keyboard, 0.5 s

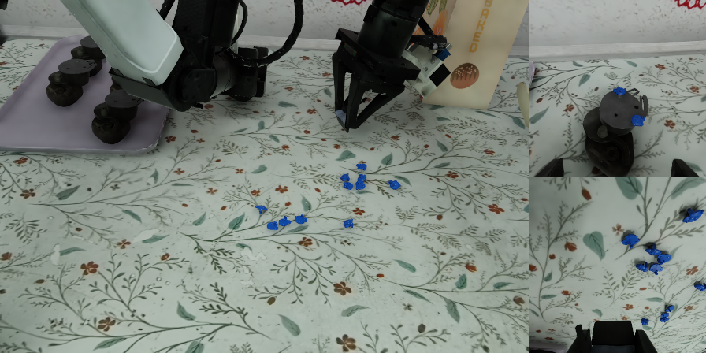R 119 322 508, -27 96 -11, 33 -1 -94, 29. L -38 337 654, 20 39 90, 98 -4 -20, 73. Camera 413, 2 65 76, 100 -3 0

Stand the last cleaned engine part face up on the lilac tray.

R> x29 L> a1 f5 s2
